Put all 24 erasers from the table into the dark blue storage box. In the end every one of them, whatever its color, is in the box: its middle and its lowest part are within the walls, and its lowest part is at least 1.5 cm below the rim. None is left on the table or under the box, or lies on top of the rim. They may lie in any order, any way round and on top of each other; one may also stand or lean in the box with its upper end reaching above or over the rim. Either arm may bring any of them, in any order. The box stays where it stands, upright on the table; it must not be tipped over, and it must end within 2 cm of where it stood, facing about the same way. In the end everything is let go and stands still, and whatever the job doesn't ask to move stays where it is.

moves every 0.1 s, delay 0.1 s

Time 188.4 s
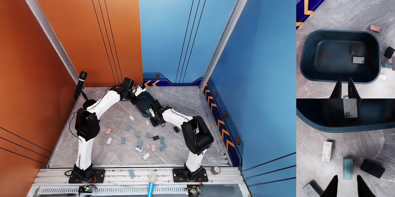C550 R516711365485594530588500547033 L492683402553575539557502418011

R501504497 L529537550501505492500
R502504497 L518545531499504494500
R501502498 L510548517498503495500
L503538506497503497500
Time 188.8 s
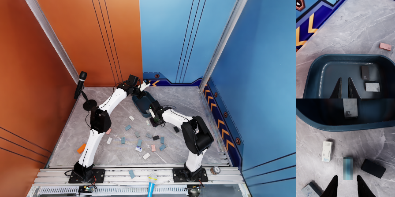C550 R516712364486594529589499546033 L499691415559570539555500416011

L502525507499502497500
L502517507
L501519506
L500520505
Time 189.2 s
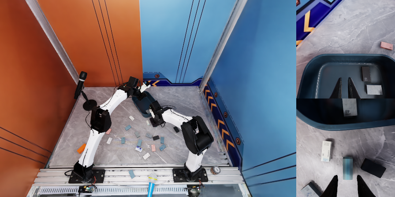C550 R517712365486594530589499546033 L500692415561569539554500416011

L499521504
L499520503
L499517502
L499512500
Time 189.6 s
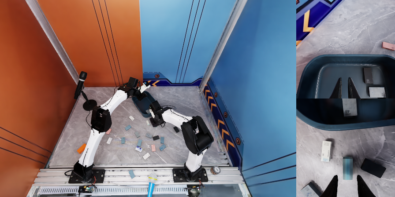C550 R517712365486594530589499546033 L500695417562568539554499416011

L500506498
L500501498
hold
L500496500
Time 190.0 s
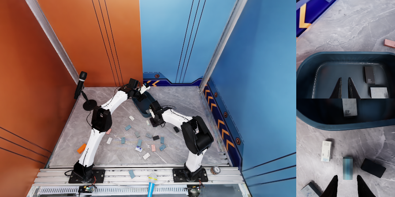C550 R517712365486594530589499546033 L499698416562569537553498415011

L500496500
L501496500
L500496500
L500496500
L500496500
L500497500
L500497500
R501510499 L497489494500500502500
R501520498500501500500 L493481488499499503500
R501524499 L484473473497498506508
R499521503 L476462460496497508508
R496512507503501501500 L467462445496496510519
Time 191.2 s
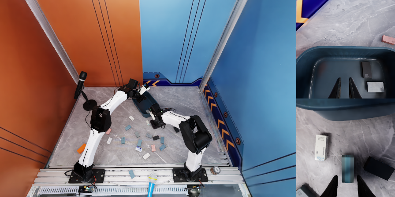C550 R518719362488596526589499546033 L496697410558574533554495416019

R495506509504501502500 L463467438497496511515
R497505507503501502500 L459488433495496513513
R498505506 L459505435494496514505
R499506505 L460520435493496515500
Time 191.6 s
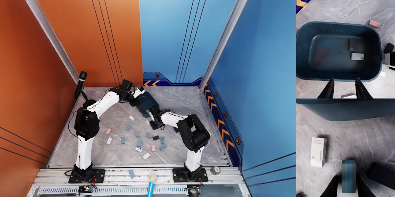C550 R517720364487595528589499546033 L485689393551580531558495418037

R500508503 L461526436493496515500
R501510501 L461526438495496514500
R502512500 L462524442496495513500
R502512498499501499476 L468524452498495512500
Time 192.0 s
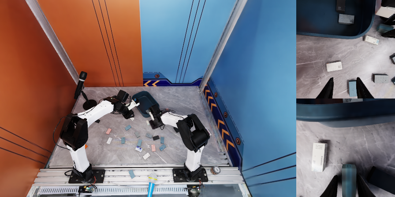C550 R516720365485594531589499546033 L471700367536591522560495420038

R503511497498501499476 L473527460498495511500
R504511495497501499488 L483527477500496508500
R504510494496501499490 L490525489501496506500
R504510494497501499490 L496513500502497503500
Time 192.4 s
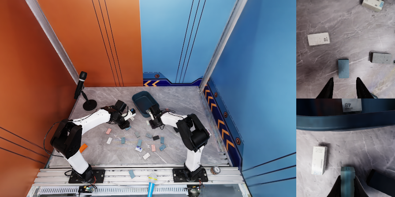C550 R515720366485593533589498545019 L465710356528594518562496422038

R504510494497500499490 L499505503503497502500
R504510494497500499490 L498503502502498502500
R504510494496500498490 L497504499500498503500
R505510494497500498490 L497505497499498503500
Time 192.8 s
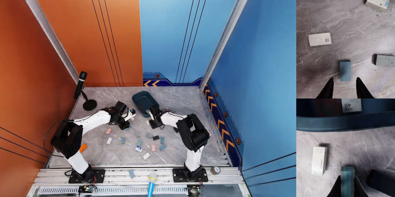C550 R515720366485593533589498545019 L465710358529593521563498422038

R505510494497500498490 L496505496499498503500
R505510494497500498490 L497505496499499503500
R504510494496500498490 L497505496
R504510494496500498490 L498503498
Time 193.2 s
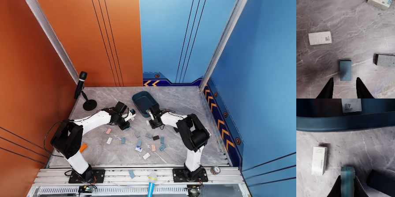C550 R515720366485593533589498545019 L465710358527594522564500423038

R504510493496500498490 L498502498
R504510493496500498490 L499502498
R505510493496500498490 L499502498
R505510494496500498490 L499502498
R505510493496500498490 L499501499
R505510494496500498490
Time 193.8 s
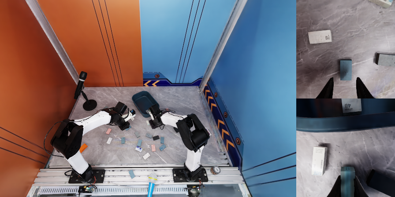C550 R515720366485593533589498545019 L464711357526594522564500423038

R505510494497500498490
R505510494497500498490
R505510494496500498490
R505510493496500498490
R505510494496500498490
R505510494496500498490
R505510493496500498490
R505500494497500498490 L502510500
R505490494497500498490 L502521501
R505470494497500498490 L502525501
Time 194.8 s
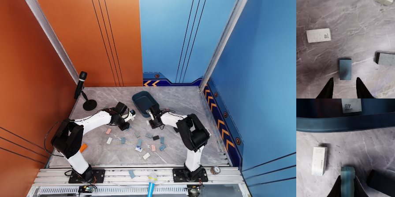C550 R515720366485593533589498545019 L464713357525595520564499423038

R503448496497499499490 L503522503
R498424506499498500490 L505513506503500498500
R492403518504497503490 L506507508504500497500
R483406536505495503490 L505505506503500498500
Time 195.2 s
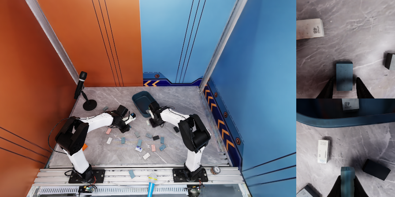C550 R516711366488596527589498546019 L464719356524595519564499423038

R480421544503494502490 L504505504503500498500
R476458555501494501490 L503506503
R475494559497494499490 L502508501
R478519552496494498490 L501510500
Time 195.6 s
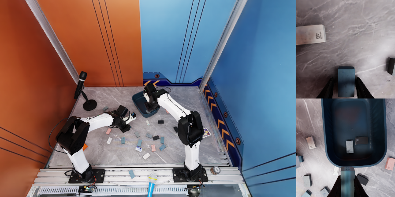C550 R505690387483593533587498550019 L465720358526594522564500423038

R479521549498494499490 L500512498
R485511535500495501490 L499511497498500501474
R489501528503496503490 L498511496498500501474
R495491516503497503490 L497511495498500502485
